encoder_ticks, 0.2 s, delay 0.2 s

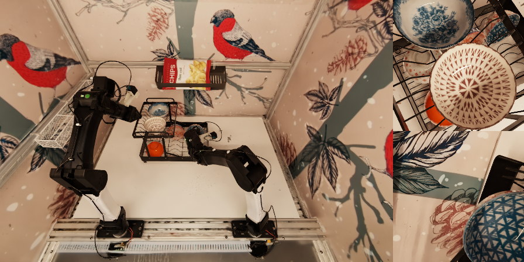R joints 42 114 69 24 43 89, 468 -40 157, 96 -7 -27, -28 -25 -93, 46. L joints 0 100 125 -80 23 18, 396 235 343, 51 -38 -77, -46 -88 13, 18. Camera -139 -32 861, 65 -1 -76, 0 -100 1
2522,3344,2830,2323,2543,3060,46,2047,3191,3475,1136,2312,2248,18

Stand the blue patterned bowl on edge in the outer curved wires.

2529,3332,2813,2327,2550,3071,46,2047,3191,3475,1136,2312,2248,18
